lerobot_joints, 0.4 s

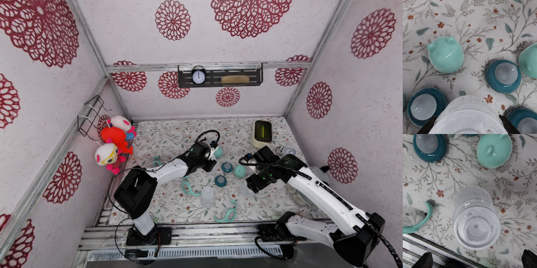R joints 32 64 61 -73 0 2, 179 -191 173, 22 12 -97, 51 -86 1, 83. L joints -40 98 59 -8 4 3, 338 4 108, 49 -50 -71, -71 -70 0, 57. Camera -138 54 895, 64 0 -76, -3 -100 -2
{"right_j1.pos": 31.8, "right_j2.pos": 64.4, "right_j3.pos": 61.4, "right_j4.pos": -73.1, "right_j5.pos": -0.1, "right_j6.pos": 1.7, "right_grip.pos": 88, "left_j1.pos": -40.0, "left_j2.pos": 98.0, "left_j3.pos": 59.5, "left_j4.pos": -7.8, "left_j5.pos": 3.8, "left_j6.pos": 3.1, "left_grip.pos": 61}

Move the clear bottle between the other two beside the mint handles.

{"right_j1.pos": 31.8, "right_j2.pos": 64.4, "right_j3.pos": 61.4, "right_j4.pos": -73.0, "right_j5.pos": -0.3, "right_j6.pos": 1.7, "right_grip.pos": 88, "left_j1.pos": -32.1, "left_j2.pos": 86.9, "left_j3.pos": 57.9, "left_j4.pos": -19.8, "left_j5.pos": 6.0, "left_j6.pos": 2.6, "left_grip.pos": 43}
